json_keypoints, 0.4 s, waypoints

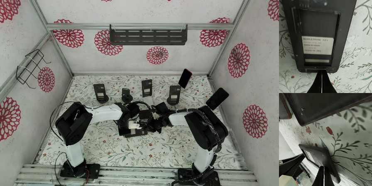R 251 -29 20, -3 70 -71, -23 -70 -68, 1. L 221 97 19, -2 4 -100, -97 -26 1, 1. Camera -148 -35 867, 63 5 -78, 6 -100 -2
{"right": {"points": [254.4, -113.4, 105.8, 253.1, -22.0, 27.3, 248.5, -36.4, 13.4]}, "left": {"points": [223.5, 91.9, 139.0, 210.9, 94.1, 19.2, 231.3, 99.6, 19.0]}}

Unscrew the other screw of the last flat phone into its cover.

{"right": {"points": [253.2, -115.8, 103.2, 250.8, -25.4, 23.5, 245.5, -41.0, 9.0]}, "left": {"points": [224.2, 93.6, 138.2, 214.1, 87.8, 18.4, 224.6, 104.9, 18.3]}}
